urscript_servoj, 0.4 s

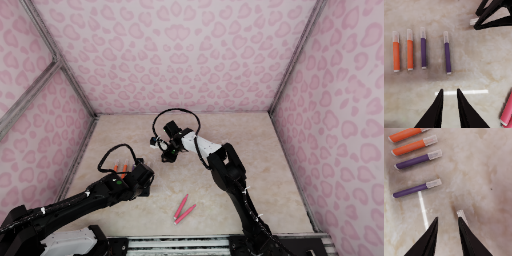R joints 38 133 109 -42 -22 -31, 388 78 51, 6 51 -86, 96 -26 -9, 38. L joints -45 70 41 -39 -20 -38, 225 162 88, 48 1 -88, -4 -100 -3, 27. Camera -114 -58 881, 64 0 -77, -2 -100 -1
servoj([0.6662, 2.3283, 1.8952, -0.7334, -0.3763, -0.5457]) # right
rq_move(152) # right
servoj([-0.7779, 1.2283, 0.7172, -0.6839, -0.3503, -0.6564]) # left
rq_move(182) # left

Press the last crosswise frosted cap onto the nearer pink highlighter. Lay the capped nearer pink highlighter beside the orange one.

servoj([0.5389, 2.4696, 2.0189, -0.7739, -0.6409, -1.0086]) # right
rq_move(148) # right
servoj([-1.2363, 1.4370, 0.7239, -0.4185, -0.4082, -0.6999]) # left
rq_move(185) # left
